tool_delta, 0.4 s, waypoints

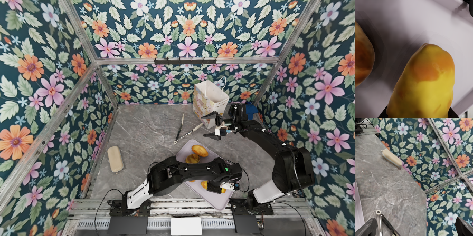R 135 608 438, -99 16 -2, -14 -79 60, 92. L 183 837 212, 3 100 0, -24 1 -97, 49. Camera 881, -1 77 63, 100 1 0

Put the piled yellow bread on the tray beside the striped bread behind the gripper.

R501500500500500500501 L496505519500496501497
